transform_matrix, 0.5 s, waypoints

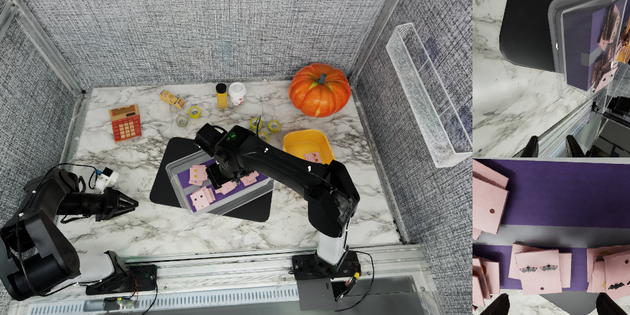R 261 -26 119, 13 5 -99, 41 -91 0, 70. L 194 266 101, 12 -76 -64, 12 -63 77, 24. Camera -87 -25 889, 47 -3 -88, -6 -100 0
right matrix: 0.902 0.411 0.132 0.261 0.407 -0.912 0.055 -0.026 0.143 0.005 -0.990 0.119; gripper: 0.070
left matrix: 0.986 0.117 0.119 0.194 0.166 -0.630 -0.758 0.266 -0.014 0.768 -0.641 0.101; gripper: 0.024

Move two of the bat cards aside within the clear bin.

right matrix: 0.902 0.417 0.109 0.260 0.414 -0.909 0.051 -0.020 0.120 -0.001 -0.993 0.104; gripper: 0.071
left matrix: 0.986 0.116 0.117 0.194 0.164 -0.630 -0.759 0.266 -0.015 0.767 -0.641 0.101; gripper: 0.025
